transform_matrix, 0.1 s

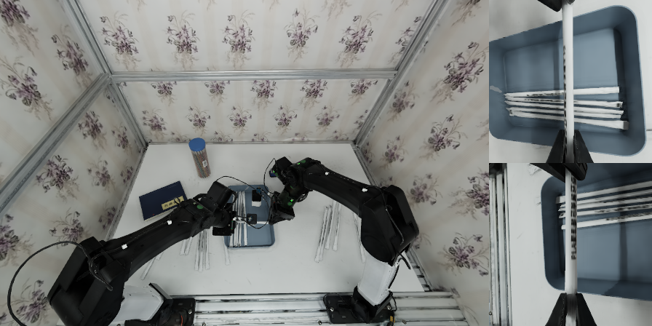R 253 -48 103, -30 44 -85, 94 -4 -35, 7. L 255 81 95, 27 -42 -87, -95 5 -32, 7. Camera -60 51 789, 65 -1 -76, -2 -100 0
right matrix: 0.187 0.937 -0.297 0.253 0.899 -0.041 0.436 -0.048 0.396 -0.348 -0.850 0.103; gripper: 0.007
left matrix: -0.180 -0.946 0.268 0.255 -0.905 0.053 -0.422 0.081 0.385 -0.318 -0.866 0.095; gripper: 0.007

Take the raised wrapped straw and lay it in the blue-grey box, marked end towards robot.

right matrix: 0.187 0.936 -0.298 0.253 0.899 -0.042 0.436 -0.048 0.395 -0.349 -0.850 0.103; gripper: 0.022
left matrix: -0.180 -0.947 0.267 0.255 -0.905 0.054 -0.421 0.081 0.384 -0.317 -0.867 0.096; gripper: 0.005
